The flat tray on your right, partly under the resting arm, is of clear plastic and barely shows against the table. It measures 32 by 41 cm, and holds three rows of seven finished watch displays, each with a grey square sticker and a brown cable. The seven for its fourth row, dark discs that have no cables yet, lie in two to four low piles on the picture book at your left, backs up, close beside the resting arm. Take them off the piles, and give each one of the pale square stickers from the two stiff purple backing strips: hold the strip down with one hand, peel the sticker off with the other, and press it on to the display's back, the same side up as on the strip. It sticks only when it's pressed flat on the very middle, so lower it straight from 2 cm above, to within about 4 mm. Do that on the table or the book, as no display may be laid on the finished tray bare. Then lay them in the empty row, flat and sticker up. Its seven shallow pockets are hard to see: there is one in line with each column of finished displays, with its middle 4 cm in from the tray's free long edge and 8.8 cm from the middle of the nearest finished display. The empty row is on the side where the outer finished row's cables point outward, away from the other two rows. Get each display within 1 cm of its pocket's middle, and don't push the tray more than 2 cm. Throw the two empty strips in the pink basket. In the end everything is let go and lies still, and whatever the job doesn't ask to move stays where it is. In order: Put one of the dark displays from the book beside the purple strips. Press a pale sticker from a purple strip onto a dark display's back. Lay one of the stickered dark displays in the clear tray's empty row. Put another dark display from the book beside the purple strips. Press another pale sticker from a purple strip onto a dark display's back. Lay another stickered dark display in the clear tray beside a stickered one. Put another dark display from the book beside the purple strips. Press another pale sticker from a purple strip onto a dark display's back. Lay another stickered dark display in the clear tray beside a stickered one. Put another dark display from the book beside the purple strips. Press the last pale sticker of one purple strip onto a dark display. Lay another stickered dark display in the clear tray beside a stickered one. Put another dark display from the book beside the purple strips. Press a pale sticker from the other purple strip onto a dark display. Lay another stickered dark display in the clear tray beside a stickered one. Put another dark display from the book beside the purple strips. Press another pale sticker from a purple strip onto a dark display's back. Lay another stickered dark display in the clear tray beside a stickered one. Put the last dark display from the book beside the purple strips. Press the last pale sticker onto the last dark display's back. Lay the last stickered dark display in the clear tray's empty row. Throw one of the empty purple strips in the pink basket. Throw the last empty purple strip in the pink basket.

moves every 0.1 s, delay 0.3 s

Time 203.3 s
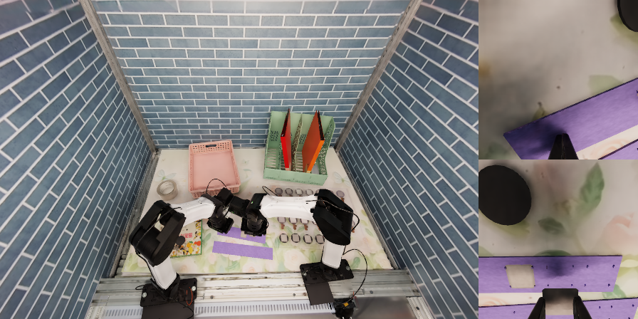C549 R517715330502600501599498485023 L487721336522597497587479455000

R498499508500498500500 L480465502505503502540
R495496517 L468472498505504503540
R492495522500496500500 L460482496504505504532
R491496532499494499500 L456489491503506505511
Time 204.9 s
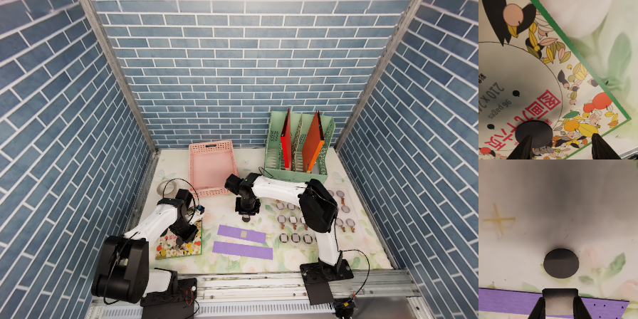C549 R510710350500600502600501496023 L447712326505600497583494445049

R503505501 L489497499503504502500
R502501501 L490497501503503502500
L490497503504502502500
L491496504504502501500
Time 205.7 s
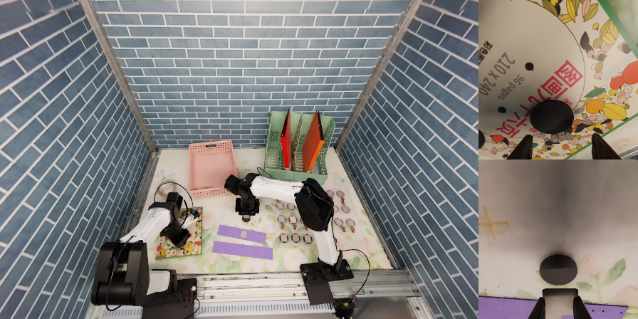C549 R511713350502600501600498497023 L439713323502600496580496440049

L498493506504500501500
L499493506504500501500
L499493506504500500500
L499494505504500500500
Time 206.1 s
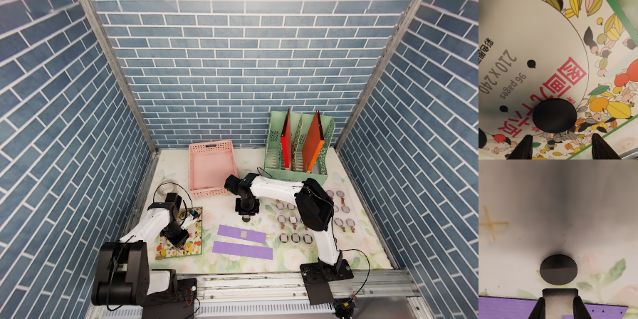C549 R511713350502600501600498497023 L438714323502600496580496439049

L499495505
L500497504
L500498503
L500498503
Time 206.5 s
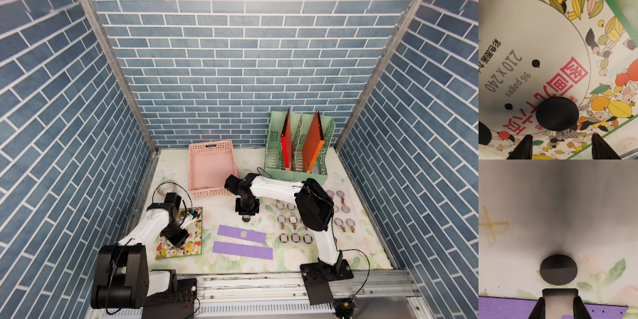C549 R511713350502600501600498497023 L438713323501600498579498439049

L500498503
L500498503
hold
hold
hold
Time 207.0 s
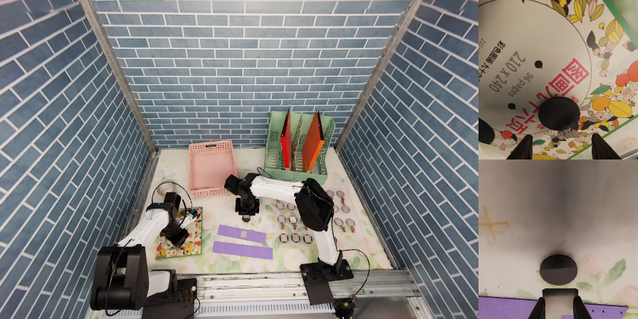C549 R511713350502600501600498497023 L438712324501600499579499439049

hold
R499505500 L500508500
R499509501 L500514501
R498511501 L500518500
R498513501 L500519496
R499513501 L500516495
R500514500 L500513494
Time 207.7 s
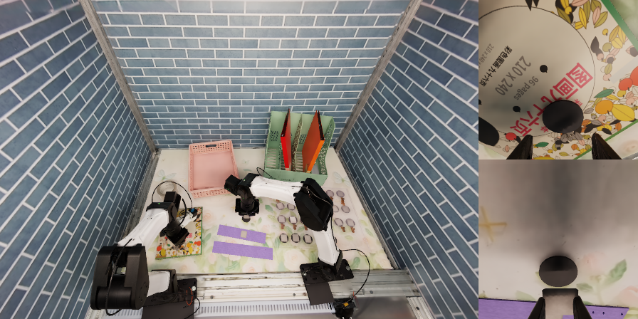C549 R511714350503600500600497497023 L438713325501600501579500439049

R501513499 L500511494
R501513499 L500511493
R501513499 L500512492497500500500
R502514499 L500513491496500500500
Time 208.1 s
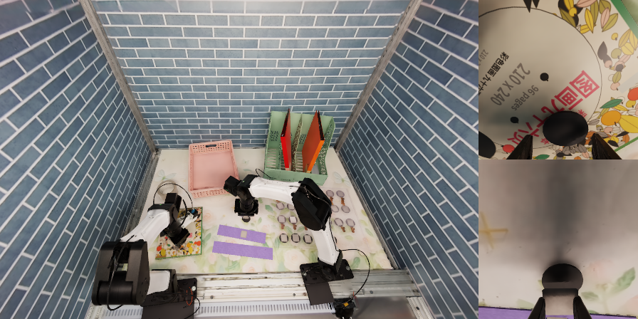C549 R510716351502600501600498497023 L438716326501600502579500439049

R503512498 L500511491496500500500
R502509498 L500509492497500500500
R502507498 L500508492497500500500
R502506498 L500508491497500500500
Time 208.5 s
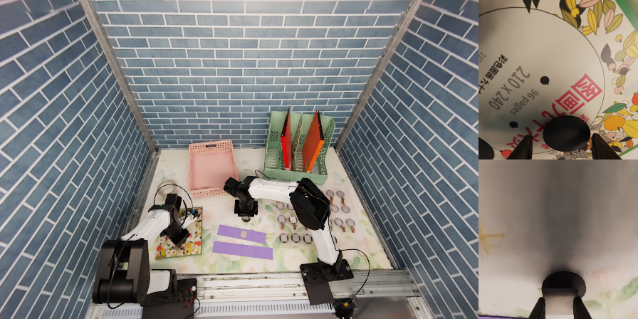C549 R510718351502600501600498497023 L438717326501600502579500439049

R503506498 L500508491496500500500
R503506498 L500506492497500500500
R502505498 L500503495
R500502500 L500501497
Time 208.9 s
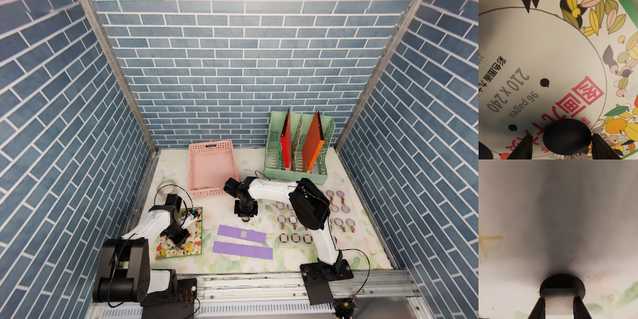C549 R510719351502600501600498497023 L438718326501600502579500439049

hold
hold
hold
R501503499
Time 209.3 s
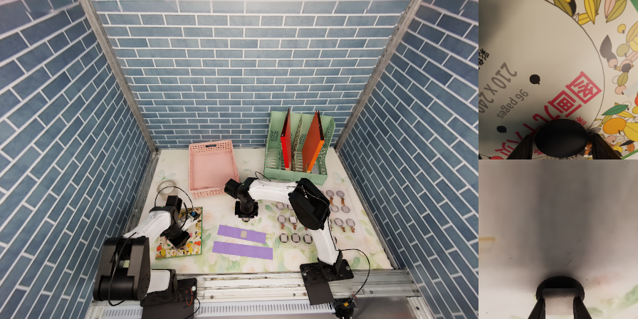C549 R510720351502600501600498497023 L438719324501600500579499439049

R502505498499500499500
R503507498
R502508499498500498500
R501506499 L500500500500500500495
R501506499 L500500500500500500495
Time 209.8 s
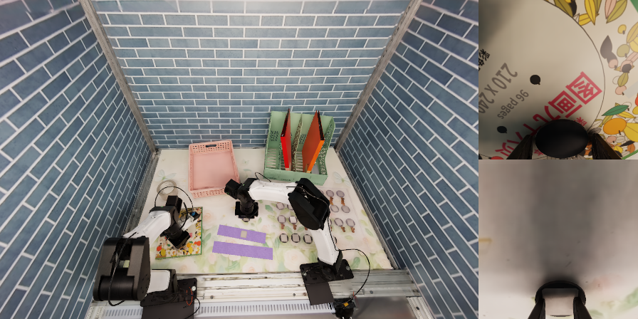C549 R511721350502600501600498497023 L438719324501600500579499439049

R501506499 L500500501500500500492
R501505499 L500500500500500500492
R501505499 L500500500500500500492
R501506499 L500500500500500500492
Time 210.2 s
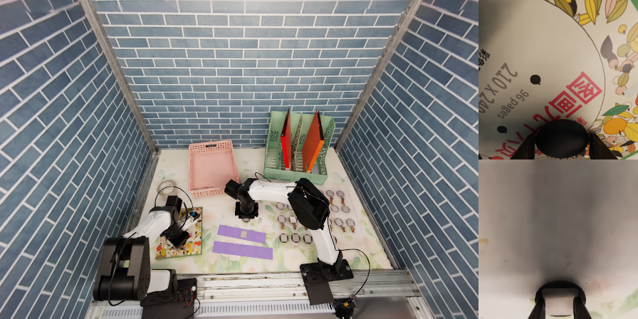C549 R511721350503600500600497497023 L438719324501600500579499439044

R501505499 L500500500500500500492
R501505499 L500500500500500500495
R501505499 L500500500500500500506
R501505499
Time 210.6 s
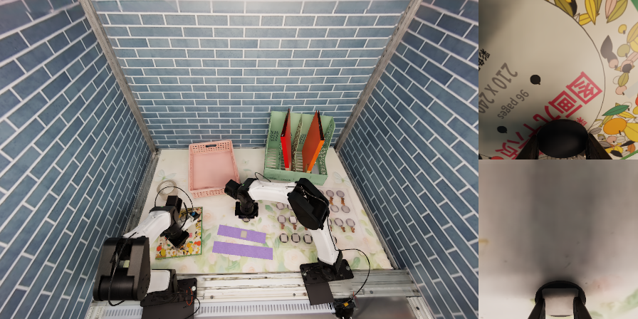C549 R511721350503600500600497497023 L438719324501600500579499439038

R501505499
R501502499 L500496500
R501498499 L500493501
R500492500500500500500 L500483501
R500485500 L500474501
R499478500500500501500 L500469503
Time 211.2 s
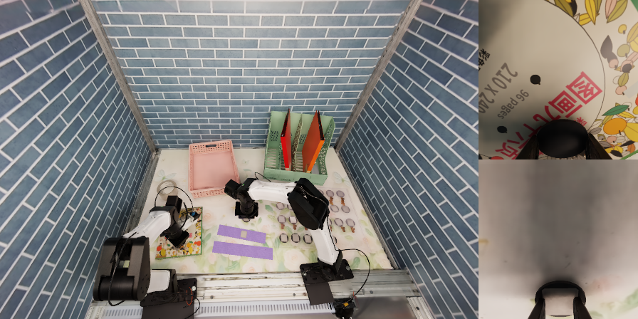C549 R511721350503600500600497497023 L438719324501600500579499439038

R498471501501500502500 L500469502
R497473502502500503500 L500480498
R498477502502500503500 L500488497
R498479501502500503500 L500494497
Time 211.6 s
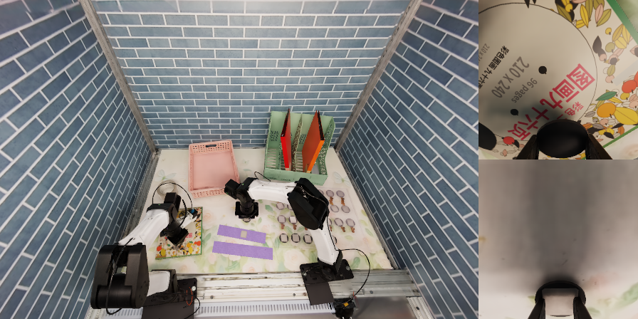C549 R511720350504600499600496497023 L438713325501600501579500439038

R497479502502500503500 L500494500
R496479502502500504500 L500494503
R496479503502500504500 L500494504
R496480503503500504500 L500495504
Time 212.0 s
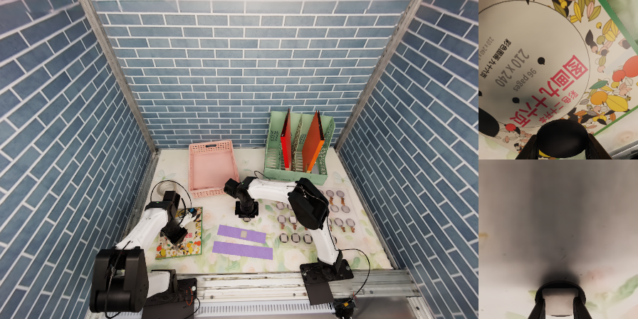C549 R511720350505600499600495497023 L438710324501600499580499439038

R496484502502500503500 L500497502
R498492501
hold
R501503499
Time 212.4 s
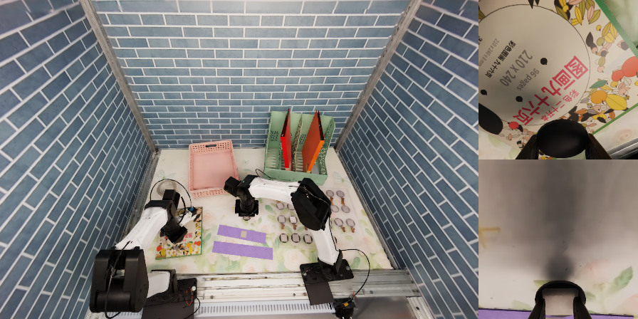C549 R511715350503600500600497497023 L438709324501600500579499439038

R501503499
R500503499
R500503499
R500502500
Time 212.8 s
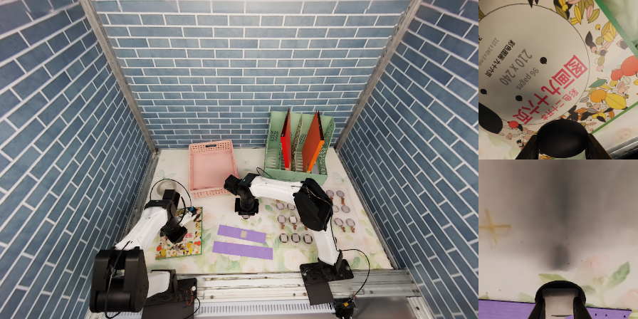C549 R510714351502600501600498497023 L438708324501600499579499439038

R500503500
R500503499
R500502499
R500502500
R513502496 L513500506
R527502493 L527501510
R539500490 L538501514
R541493493 L542503515499497500500
R537490496503499505500 L542504516499494500500
R524493498503498504500 L530504512500493500500
R525496497502498503500 L530504512500493500500
